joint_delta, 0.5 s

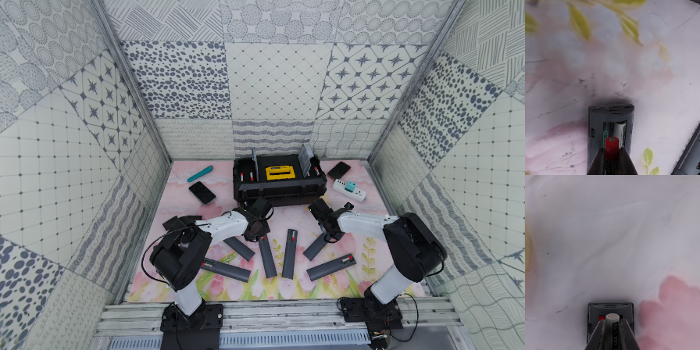R joints 27 95 47 -30 37 73, 306 -259 39, 40 -46 -79, -76 -65 -1, 9. L joints -40 99 57 -28 -3 -55, 288 70 42, 28 -21 -94, 23 -93 28, 10. Camera -112 91 877, 65 -4 -76, -4 -100 2

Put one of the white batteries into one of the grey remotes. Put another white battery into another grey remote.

R501503498491476505495 L500522503520483510496
